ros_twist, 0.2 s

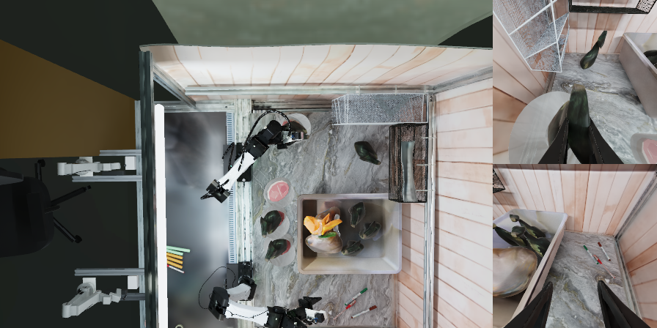R 339 -337 260, 88 16 -44, 17 -99 -1, 60. L 247 420 230, 87 3 -50, 4 -100 1, 23. Camera 44 358 2020, -1 -3 -100, 100 -2 -1

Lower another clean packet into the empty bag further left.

right_twist: {linear: {x: 0.000, y: 0.000, z: 0.000}, angular: {x: 0.00, y: 0.00, z: 0.00}}
right_gripper: {position: 0.060}
left_twist: {linear: {x: 0.001, y: -0.002, z: -0.031}, angular: {x: 0.00, y: 0.00, z: 0.00}}
left_gripper: {position: 0.000}
